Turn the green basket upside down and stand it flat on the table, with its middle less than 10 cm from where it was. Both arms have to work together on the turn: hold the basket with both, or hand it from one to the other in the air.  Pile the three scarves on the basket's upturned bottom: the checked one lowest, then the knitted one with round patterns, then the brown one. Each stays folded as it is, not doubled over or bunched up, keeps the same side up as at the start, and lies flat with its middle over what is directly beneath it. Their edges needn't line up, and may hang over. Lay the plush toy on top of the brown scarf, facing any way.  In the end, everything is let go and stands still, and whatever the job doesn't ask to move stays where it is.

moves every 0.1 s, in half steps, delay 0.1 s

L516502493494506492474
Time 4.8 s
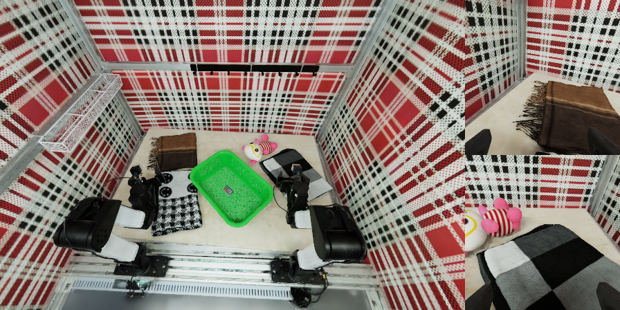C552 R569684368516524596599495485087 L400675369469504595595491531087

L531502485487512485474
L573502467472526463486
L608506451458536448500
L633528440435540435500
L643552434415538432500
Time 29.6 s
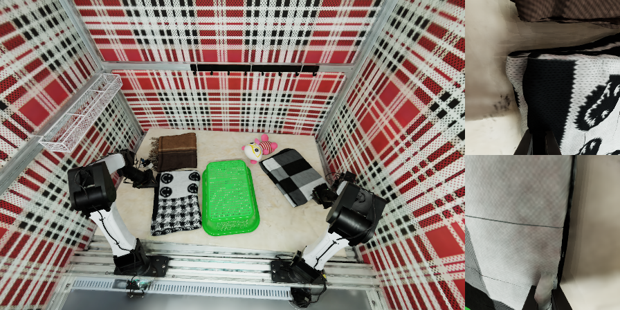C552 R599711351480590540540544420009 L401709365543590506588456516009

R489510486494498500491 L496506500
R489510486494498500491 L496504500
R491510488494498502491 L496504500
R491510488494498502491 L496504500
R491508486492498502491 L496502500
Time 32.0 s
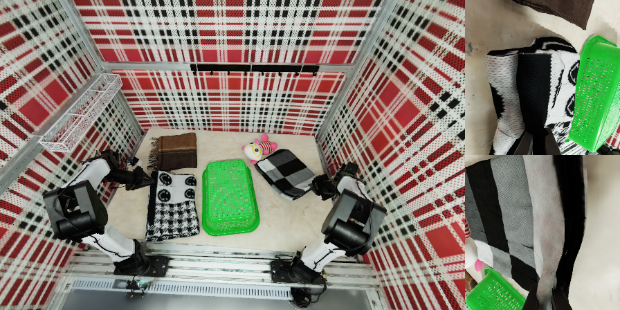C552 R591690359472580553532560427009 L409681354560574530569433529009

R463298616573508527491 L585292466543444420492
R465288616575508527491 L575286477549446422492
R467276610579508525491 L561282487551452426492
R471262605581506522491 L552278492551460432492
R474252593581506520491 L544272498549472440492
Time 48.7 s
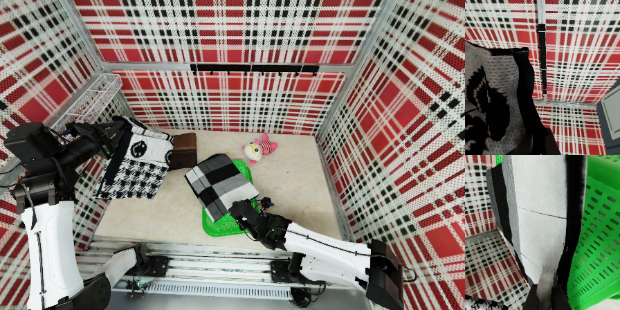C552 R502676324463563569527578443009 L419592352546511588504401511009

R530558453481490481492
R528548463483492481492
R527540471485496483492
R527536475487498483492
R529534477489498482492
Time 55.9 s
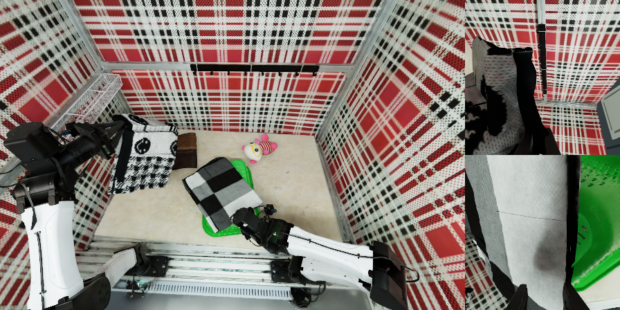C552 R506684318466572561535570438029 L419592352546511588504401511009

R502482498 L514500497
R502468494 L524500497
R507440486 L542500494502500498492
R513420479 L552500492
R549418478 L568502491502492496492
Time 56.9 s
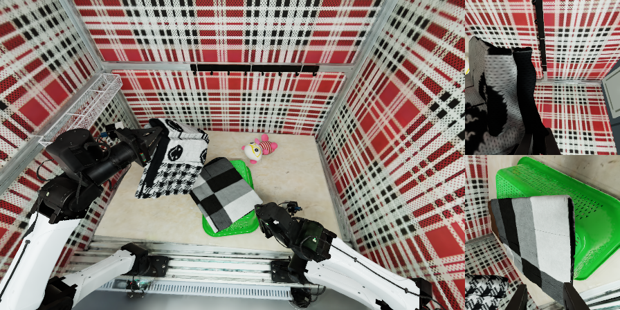C552 R531663317469566568524575438029 L455591343558510581507400507009

R634530546494500490500 L617504523504460494492
R611532555496492496500 L621500523504458492492
R595522566502484502500 L621484517507460488492
R588512582510484506500 L622468509511464483492
R596498596520488505500 L622464503511468481492
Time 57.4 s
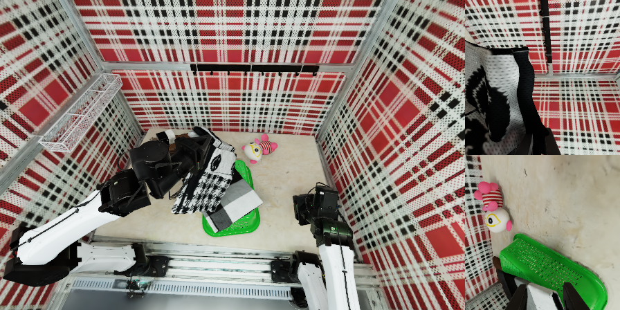C552 R565671329489575566510566426029 L489596342551510585511401506009

R609484607528496501500 L628468498509472484492
R621470615532504497500 L626476496507476486492
R633460620534510493500 L624484495506478490492
R619454609534512491500 L608492495504480494492
R604458592530510491500 L598496494504484498492
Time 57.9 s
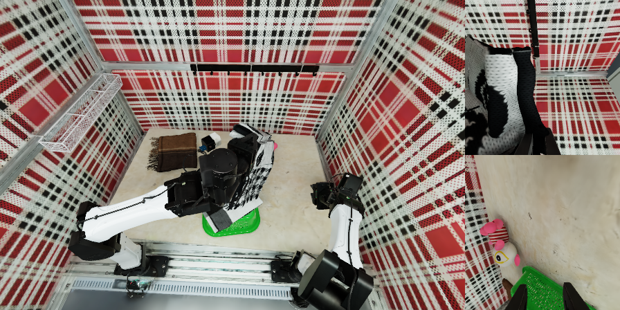C552 R590676346493573568501568427029 L521592339545502590502400501009

R565460561526504493500 L578500495502486500492
R538462540522502495500 L568504497502488502492
R515464525518498497500 L550512498500490506492
R509468520516498499500 L540526498499490512492
R507470518514498501500 L528550499493492518492
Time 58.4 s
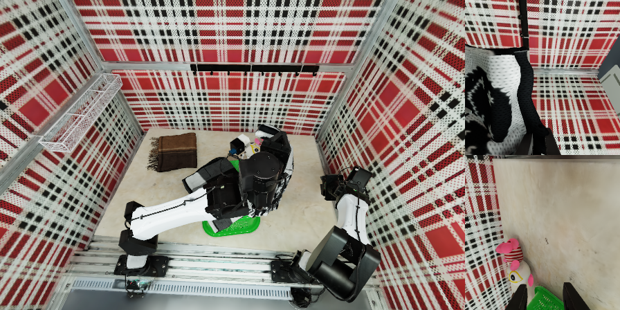C552 R598675352498569572501572431029 L535588338540496591495400498009

R505472516512498501500 L524568497489494521492
R505474516512498501500 L516590497483498523492
R505476514512498501500 L510602498481500521492
R505480512510498502500 L492602508477506521492
R502486508506498502500 L469596515475514523492
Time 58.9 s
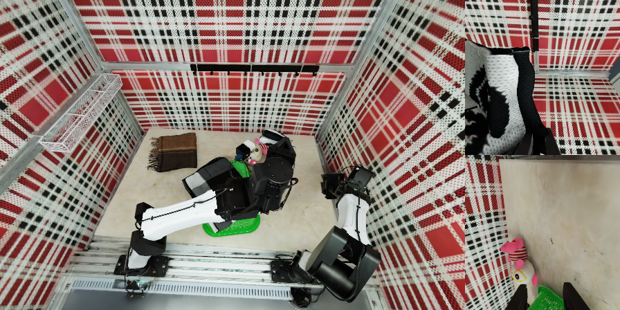C552 R598673353498567575501575433029 L538598338539504592501400504009

R500492504 L431564529473522519492
L400532542472524511492
L382532551472528511492
L388554547471532513492
L402588538469540521492
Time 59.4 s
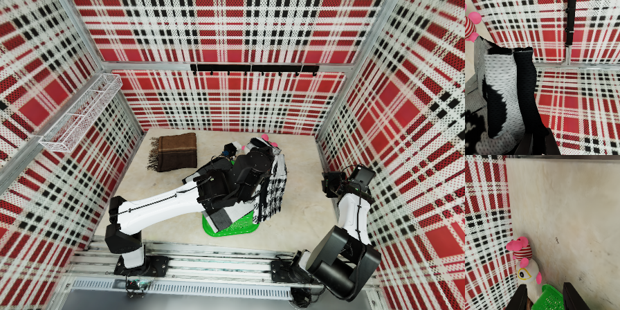C552 R598671354497565576501576435029 L524613347552525582516403519009

L415610534467544527492
L421622529465548530492
L421622524465552532492
L415616520467550529492
L411610518471550529492
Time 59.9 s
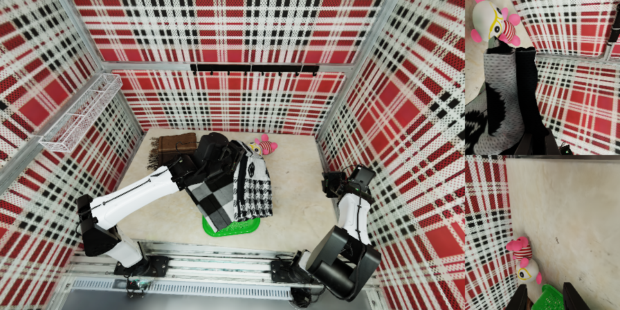C552 R598671354497565576501576435029 L506633360563547562535412532009

L411610514475548531492
L410616512477548533492
L408624512477546533492
L409636516476546535492
L409654516472546537492
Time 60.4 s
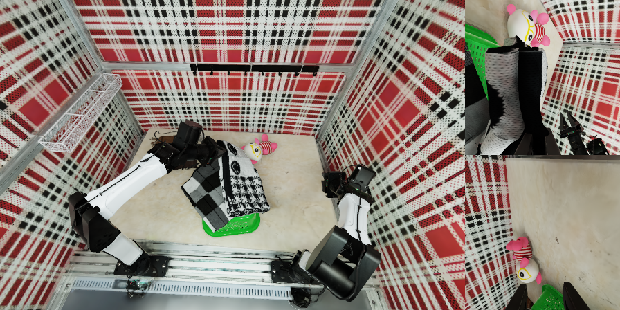C552 R598671354497565576501576435029 L487646370567560544553420527009

L411660514468546539492
L418638508472542537492
L424612503475538531492
L436592491479534529492
L443584480477530525492
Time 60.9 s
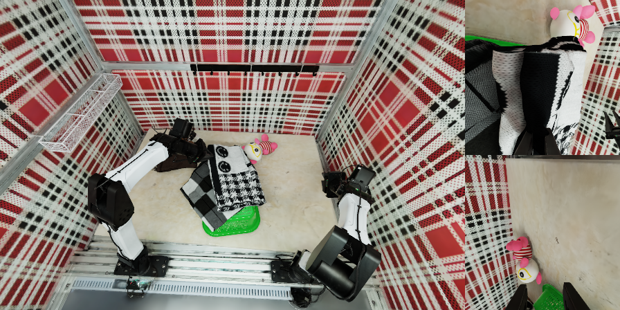C552 R598671354497565576501576435029 L473666379562574526572433520009

L455578472475524523492
L459574468473520521492
L464564464473514517492
L468556461473508515492
L472552459473504513493
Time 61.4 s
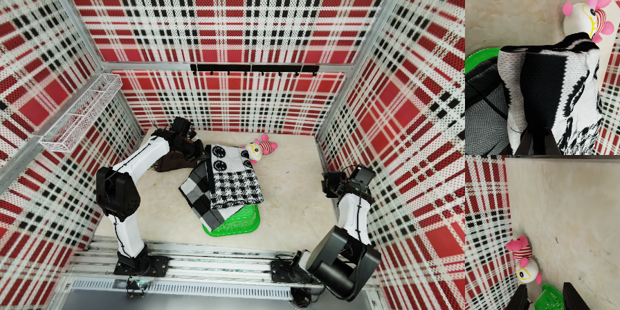C552 R598671354497565576501576435029 L470670381560578520578438511009

L476550461473502513493
L476548461472502511493
L476548461472500511493
L476546463472500511492
L480540463474500509493
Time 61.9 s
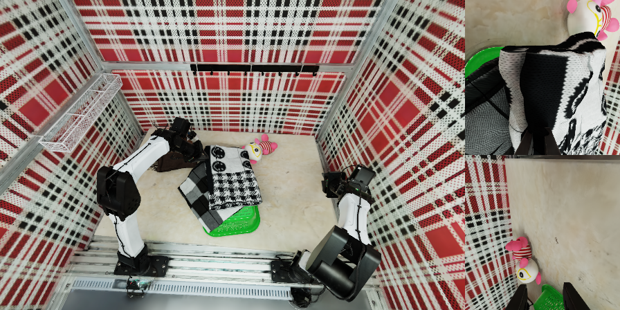C552 R598671354497565576501576435029 L469672381558579517579440512009

L486532465478500509493
L493520470484502507493
L495514476488502505493
L497510484492500502492
L500508490
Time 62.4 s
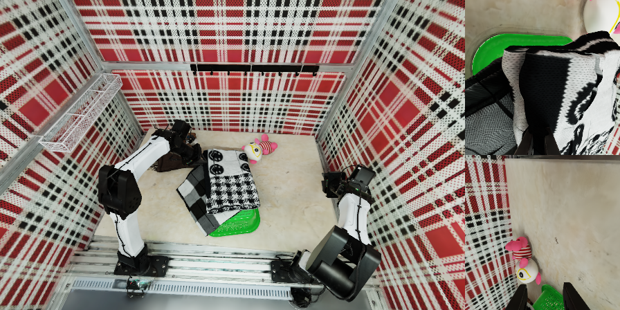C552 R598671354497565576501576435029 L467676377556582511581443516009

L500506494
L500504496
hold
hold
hold
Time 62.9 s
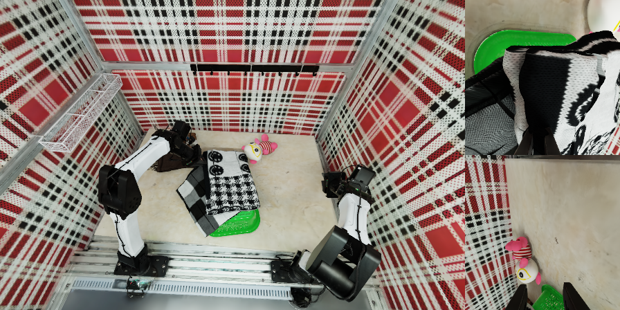C552 R598671354497565576501576435029 L466676377556583510581444517009

hold
hold
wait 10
L502490500502498498492
L506482498502496496492
L518462493504488492492
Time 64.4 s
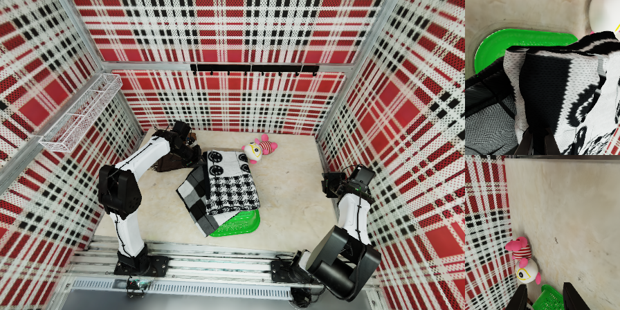C552 R598671354497565576501576435029 L466677376555583510581444518009

L528444489505484486492
L547416480511476479492
L565392477515472473492
L585368470521464467492
L597350470522458461492
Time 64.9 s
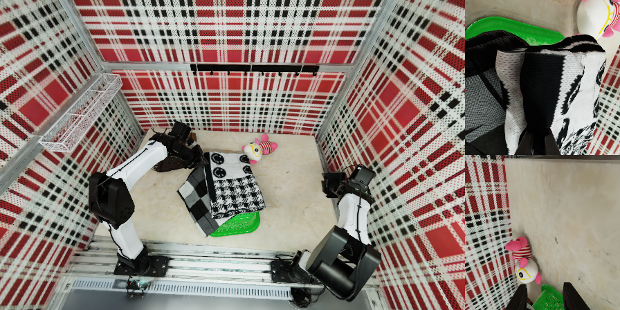C552 R598671354497565576501576435029 L473667370559578520573437528009

L603342467526454457492
L607336471528450455492
L605334477532444453492
L601330482534440452492
L595322484538438450492
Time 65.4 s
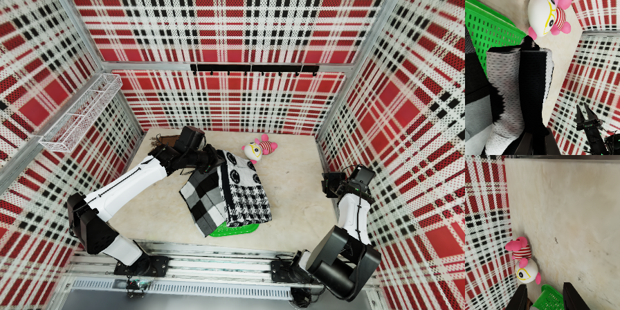C552 R598671354497565576501576435029 L494646357564564542554423534009

L590308488542434448492
R496498498500498498500 L582280494550434446492
R492498496500494496500 L576268503554432444492
R465490484497472480524 L549280514552434446492
R439480471494450464524 L523300521548434450492
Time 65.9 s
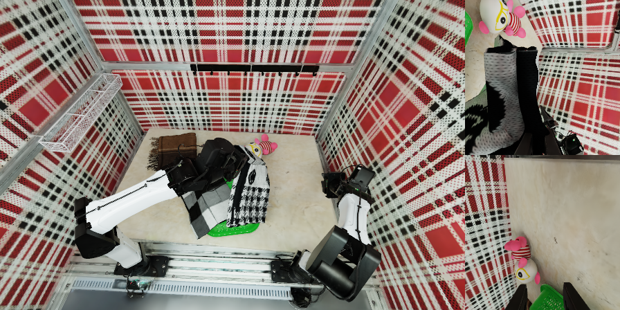C552 R598672354496566575504575434040 L515622347558542570533410527009

R402468454492422446513 L477318525542442456492
R373464446491400432500 L445324522538448458492
R361464442493386424500 L401342522532460463492
R363464440494380420500 L373354518530470465492
R367472438498380420500 L336366511526480465492
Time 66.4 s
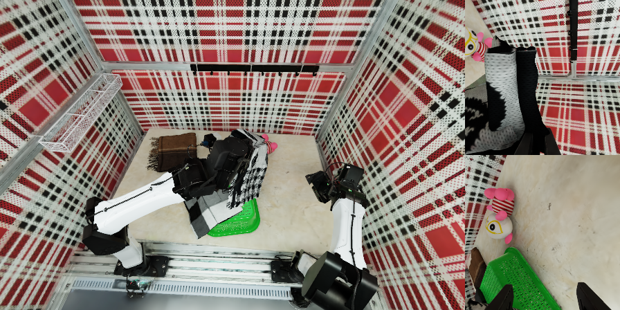C552 R575666345481573566566559454052 L510608350543527586522404519009

R371480438500380420500 L306374511525486467492
R373488438505380422500 L296382507523492467492
R379488441509382422500 L308396498521500469492
R384490447513382423500 L323412492519506473492
R386492453517384425500 L335430489517510479492
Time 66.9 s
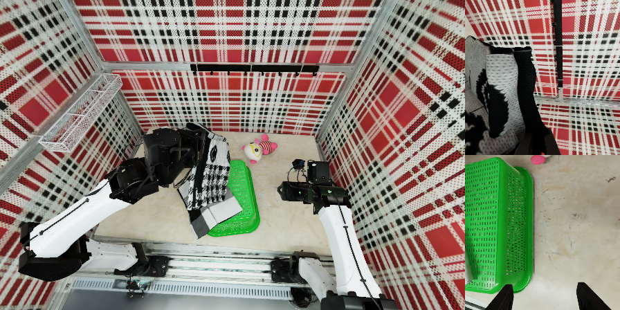C552 R546664333470583547594519527052 L469599353536520591512402517009

R388494459523386429500 L345442489515514485492
R388500465525388431500 L353446486515518487492
R389506473527388435500 L375442481518524489492
R387506477531388437500 L399442476520530491492
R381508483535386440500 L435438475524534495492
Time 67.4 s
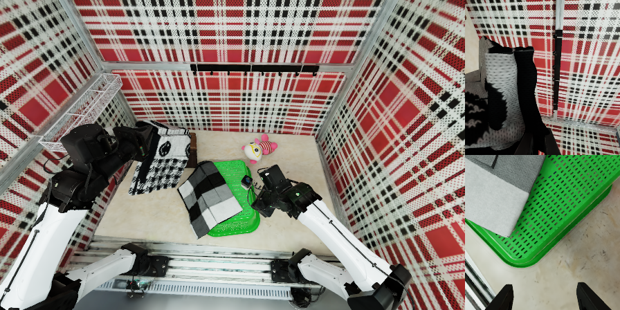C552 R519667324473590534543480588052 L429599355529522593504403522009

R375506485538382444500 L457438474526536497492
R376506491538386450500 L485434475528536501492
R378506493536390454500 L499432476528532503492
R406500498531416467500 L513434483528526505492
R432494501523438477500 L517434487528520507492
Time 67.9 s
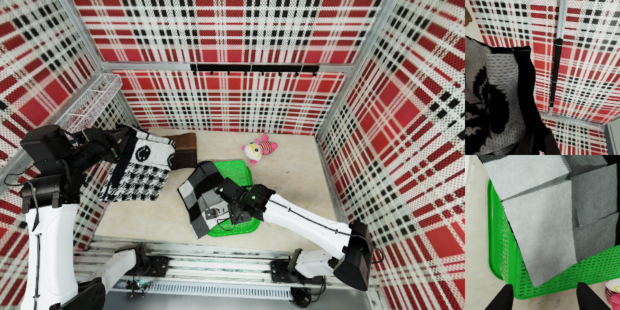C552 R496673318479593532465463586052 L418600354538521590500403523009

R464488506516466489500 L518434489530516507492
R478484505510482496500 L514432491530512509492
R484486503506490500500 L510434494530508509492
R486488501504494502500 L508434496530506509492
R486488501 L506434496528504509492
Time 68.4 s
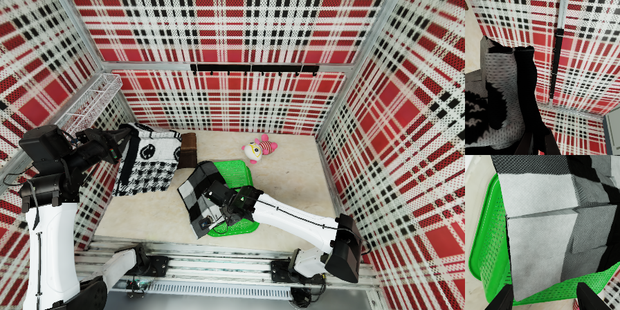C552 R493673319480592534451460578052 L420599353544520588500403522009

R486488501 L504438496526502509492
R488490501 L502448498522502507492
R492494500 L498464500518500505492
L498482504510500502492
L498492502
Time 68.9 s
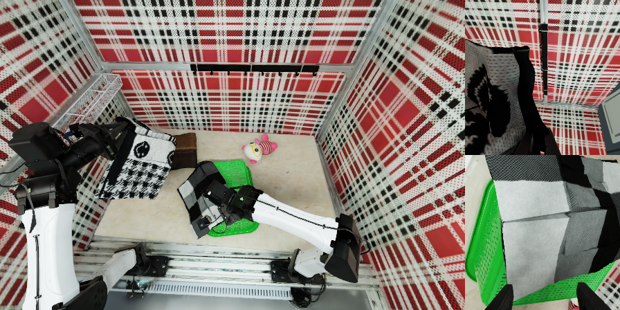C552 R491671319478591535451459576052 L421591352545511589504401511009

hold
L498504502
L498506502
L498506502
L498506502
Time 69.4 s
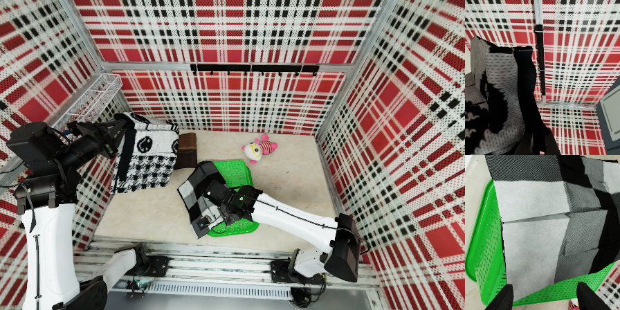C552 R491671319478591535451459576052 L421590352545510589504401509009

L498506502
L498506502
L500506502
L500506502
L500506502
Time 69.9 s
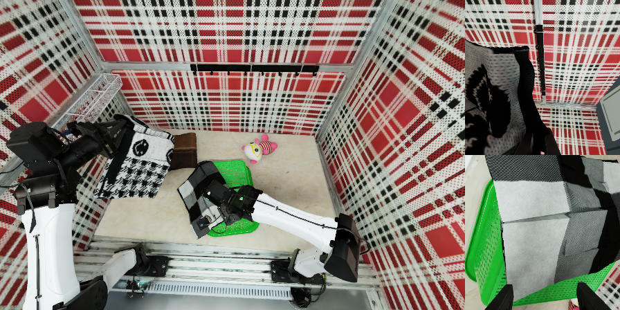C552 R491671319478591535451459576052 L421590352544510589504401509009

L500506502
L500506502
L500506500
L500504500
hold
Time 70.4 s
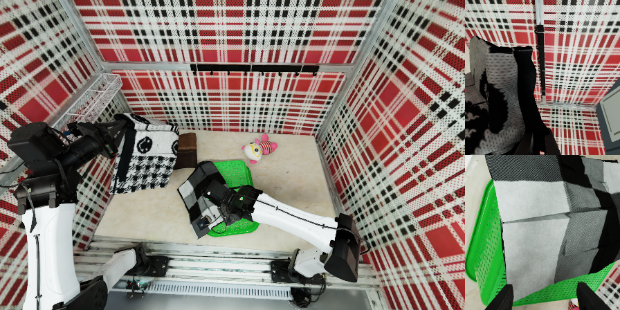C552 R491671319478591535451459576052 L421591353544511589503401510009

hold
hold
hold
hold
hold
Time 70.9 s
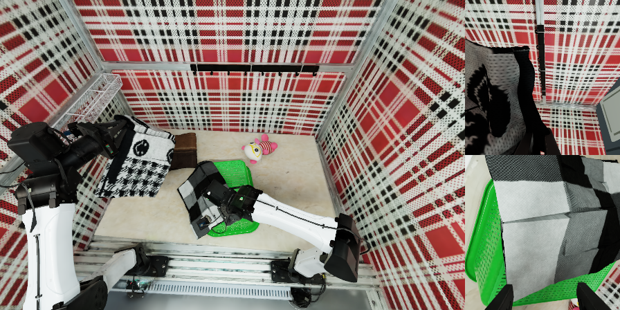C552 R491671319478591535451459576052 L421591353544511589503401510009

hold
hold
hold
hold
hold
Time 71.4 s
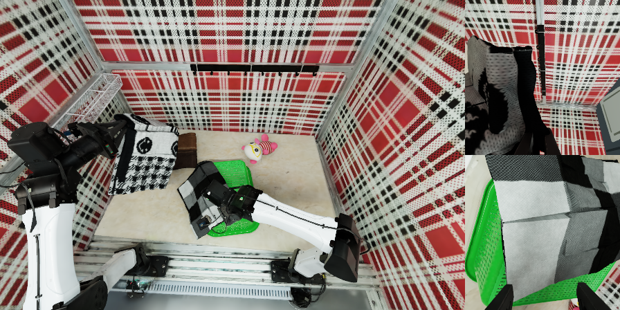C552 R491671319478591535450459576052 L421591353544511589503401510009

hold
hold
hold
hold
hold
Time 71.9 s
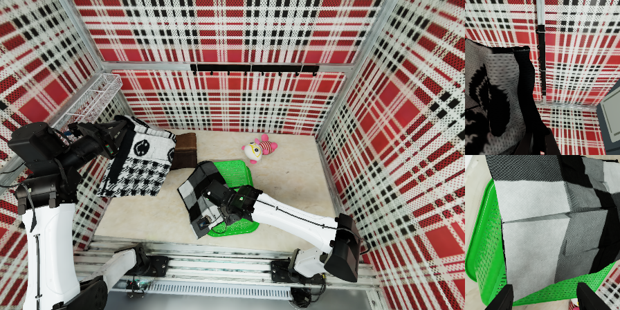C552 R491671319478591535450459576052 L421591352544511589503401511009

hold
hold
hold
hold
hold
